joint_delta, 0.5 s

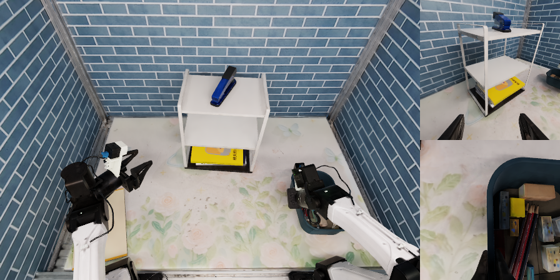R joints 18 66 41 -39 13 13, 263 -266 91, 47 -10 -88, -1 -99 11, 7. L joints 21 50 37 2 61 8, 292 260 292, 76 -64 -10, -65 -76 1, 62. Camera -127 63 890, 64 -2 -77, -1 -100 1

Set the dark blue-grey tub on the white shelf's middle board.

R658399550399533482493 L500500500500500500501
